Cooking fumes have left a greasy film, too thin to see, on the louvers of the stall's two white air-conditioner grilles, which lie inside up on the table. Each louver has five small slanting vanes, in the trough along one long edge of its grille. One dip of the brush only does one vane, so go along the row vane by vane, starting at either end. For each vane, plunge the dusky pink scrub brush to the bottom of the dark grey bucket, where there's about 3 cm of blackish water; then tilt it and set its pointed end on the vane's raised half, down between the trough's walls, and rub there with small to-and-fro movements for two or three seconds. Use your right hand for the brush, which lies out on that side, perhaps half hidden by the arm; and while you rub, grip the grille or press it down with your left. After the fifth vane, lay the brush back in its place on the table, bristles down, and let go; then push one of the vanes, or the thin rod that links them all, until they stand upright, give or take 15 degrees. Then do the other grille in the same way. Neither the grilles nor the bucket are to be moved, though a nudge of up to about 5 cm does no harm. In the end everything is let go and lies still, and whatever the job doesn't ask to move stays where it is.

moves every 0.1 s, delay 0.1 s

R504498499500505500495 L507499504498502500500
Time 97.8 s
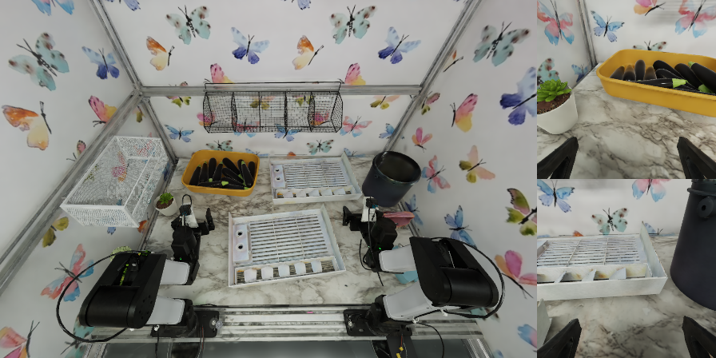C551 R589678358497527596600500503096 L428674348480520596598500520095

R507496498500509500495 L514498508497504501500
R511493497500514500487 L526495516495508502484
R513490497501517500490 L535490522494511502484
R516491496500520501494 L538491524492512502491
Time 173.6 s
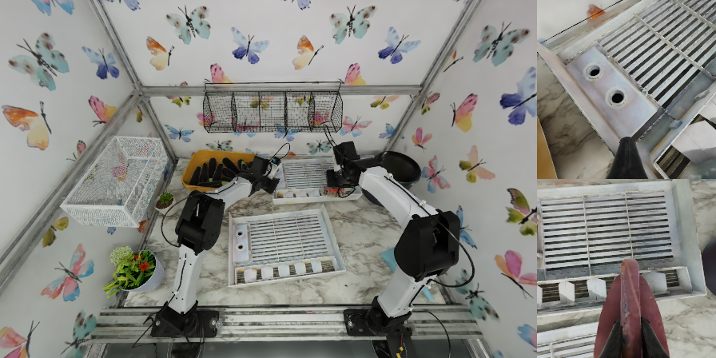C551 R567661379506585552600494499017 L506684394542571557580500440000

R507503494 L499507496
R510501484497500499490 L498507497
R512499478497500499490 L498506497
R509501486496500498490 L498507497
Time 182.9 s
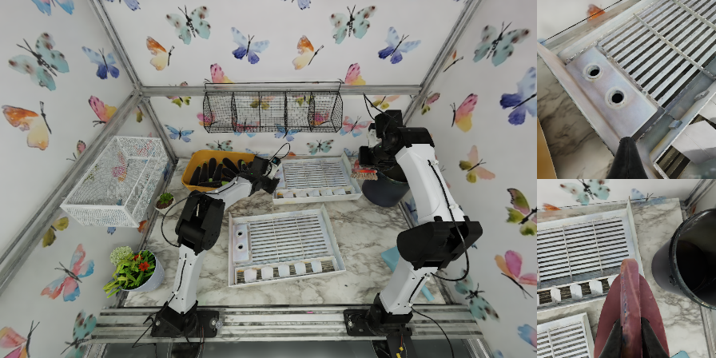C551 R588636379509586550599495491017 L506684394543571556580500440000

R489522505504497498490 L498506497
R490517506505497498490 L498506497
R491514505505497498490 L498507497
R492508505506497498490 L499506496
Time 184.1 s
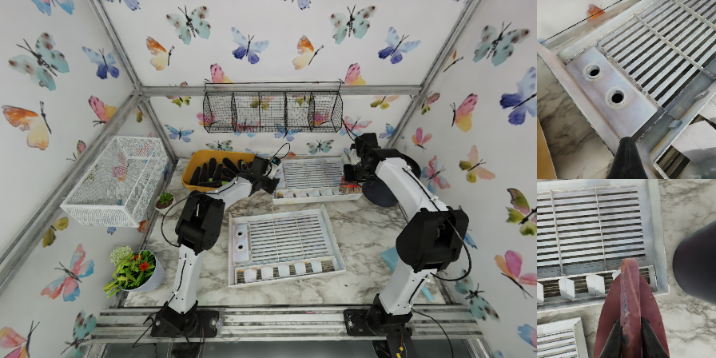C551 R583658380507589545600493498017 L506684394543571556580500440000

R498496499505500499490 L498506496
R498491499505500499490 L499507496
R498491499505500499490 L498507497
R499490499504500499490 L498506497
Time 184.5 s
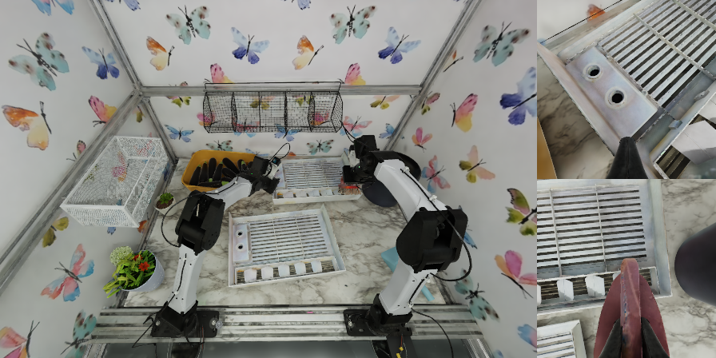C551 R582660380507589545600493498017 L506684394543571556580500440000

R499490498504500499490 L498506497
R499490498504500499490 L498506496
R499491499504500499490 L498506497
R500492500504500499490 L498506497
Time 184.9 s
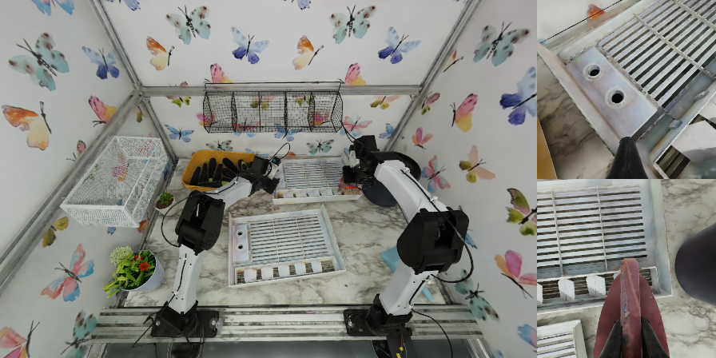C551 R582659380507588546600493499017 L506684394543571556580500440000

R501495501 L498506497
R502499501 L499506496
R502501501 L499506496
R501502500 L498506496
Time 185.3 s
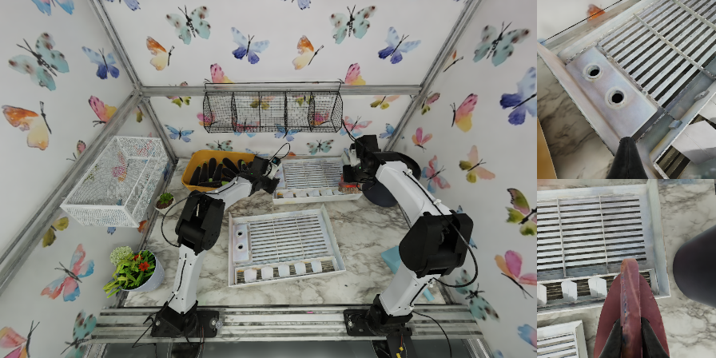C551 R582657380507587549600493498017 L506684394543571556580500440000

R501502500 L498506497
R501502500 L498506497
L498506497
L498506496
R501505500 L498506497
R501508500 L499506496
R501510500 L498507496
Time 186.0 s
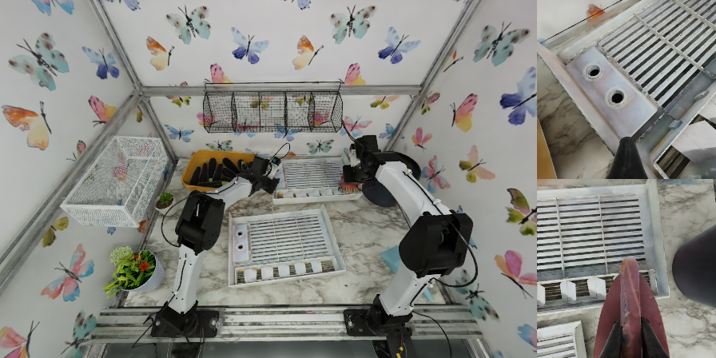C551 R582658380507587549600492499017 L506684394543571556580500440000

R501509501 L498506497
R501506502 L498506497
R501504502 L498506496
R501503502 L499506496
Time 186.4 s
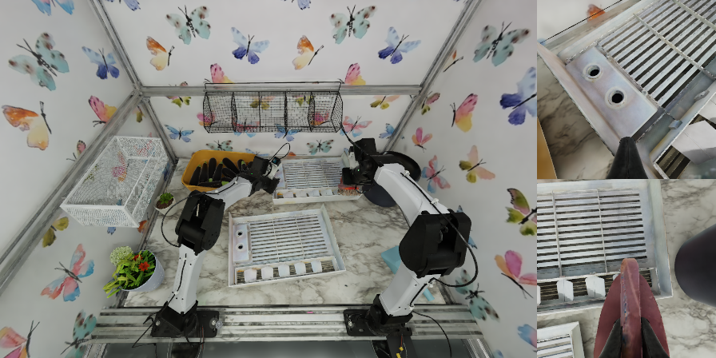C551 R582661380507587549600492499017 L506684394543571556580500440000

R501503501 L498506496
R503505505 L498506497
R504508510 L498506497
R506506504 L498507497
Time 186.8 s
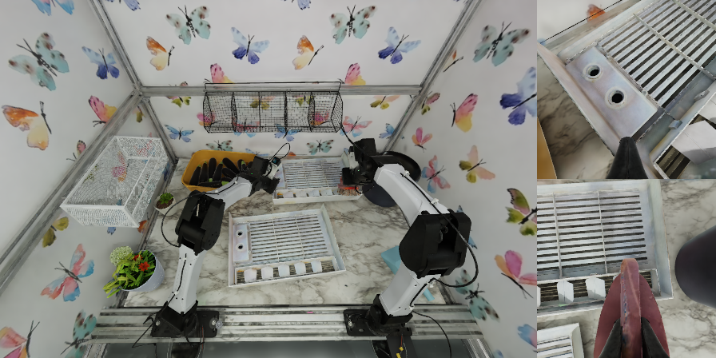C551 R582660380507587550600492499017 L506684394543571556580500440000

R506505496 L498507497
R508505489 L498507497
R509502483 L498506496
R507503490497500501490 L499506496
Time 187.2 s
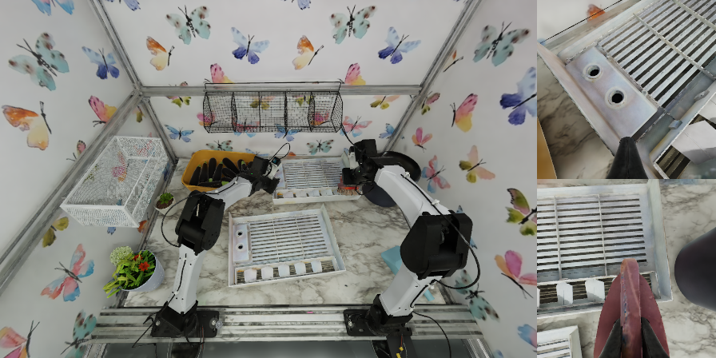C551 R582661380507585552600492499017 L506684394543571556580500440000

R503505500496501501490 L499507496
R499508509496501500490 L498506497
R496509515496501500490 L498506497
R500508508497501500490 L498507497
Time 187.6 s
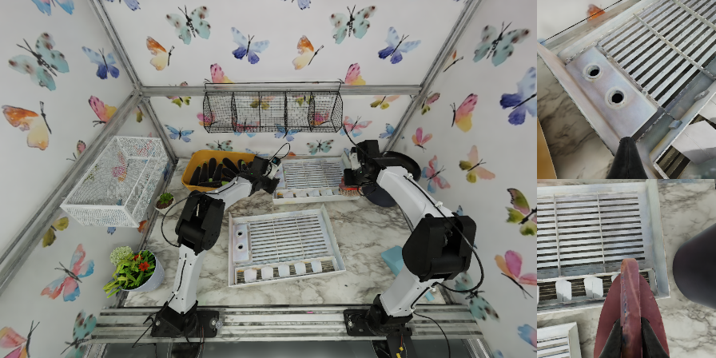C551 R583660380507586551600492499017 L506684394543571556580500440000

R503506496497501500490 L498506496
R506505486497501501490 L498506497
R508504480497501501490 L498506497
R504505487496501501490 L498506497
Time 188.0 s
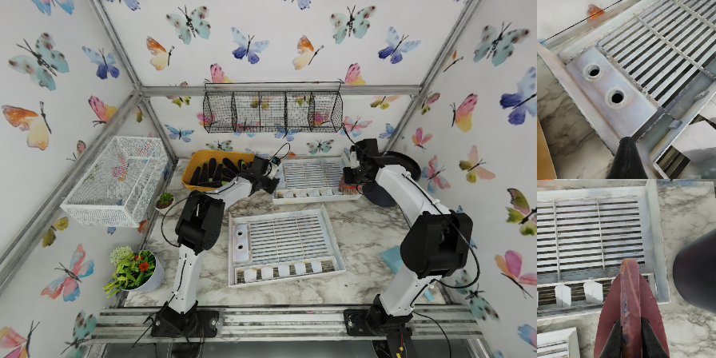C551 R583660380507585552600492499017 L506684394543571556580500440000

R500506498496500501490 L498506496
R497509509496500501490 L498506496
R494509515496500501490 L498506496
R498508508497501501490 L498507497
